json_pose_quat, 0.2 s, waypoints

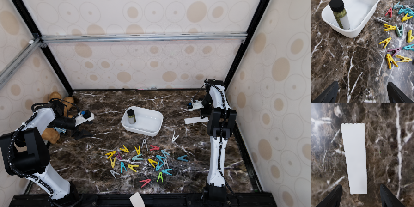R 485 -354 56, -1 14 -99, 100 8 0, 60. L 329 280 143, 18 -68 -72, -97 -25 -1, 74. Camera -123 -63 883, 64 0 -77, -1 -100 0
{"right": {"position": [0.485, -0.354, 0.056], "rotation": [0.054, -0.676, -0.733, -0.049], "gripper": 0.060}, "left": {"position": [0.329, 0.280, 0.143], "rotation": [0.228, 0.730, -0.570, 0.300], "gripper": 0.074}}

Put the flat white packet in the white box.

{"right": {"position": [0.483, -0.353, 0.059], "rotation": [0.053, -0.658, -0.750, -0.044]}, "left": {"gripper": 0.075}}
